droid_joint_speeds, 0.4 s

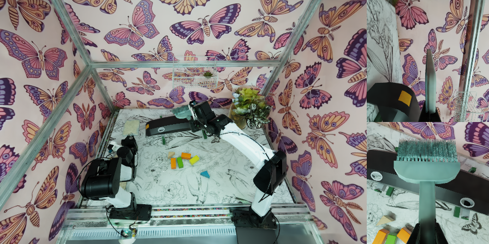R joints 41 107 103 -42 10 7, 406 10 256, 63 33 -70, 49 -87 2, 19. L joints 8 89 12 75 -4 -90, 365 371 165, 97 22 -3, 3 0 100, 3. Camera -118 43 898, 63 3 -77, 5 -100 1

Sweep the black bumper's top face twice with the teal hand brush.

[-0.43, -0.71, -0.53, -0.28, -0.08, -0.13, 1.00, 0.00, 0.00, 0.00, 0.00, 0.00, 0.00, 1.00]
